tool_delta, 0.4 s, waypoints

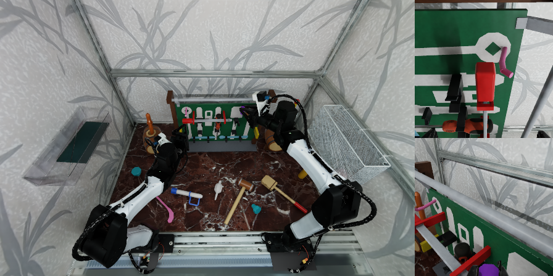R 166 494 575, -72 9 69, 69 0 72, 15. L -96 582 515, 23 -1 97, 0 -100 -1, 72. Camera 883, 1 77 64, 100 -1 0

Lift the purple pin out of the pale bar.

R375551398489435508485 L500500500500500500499
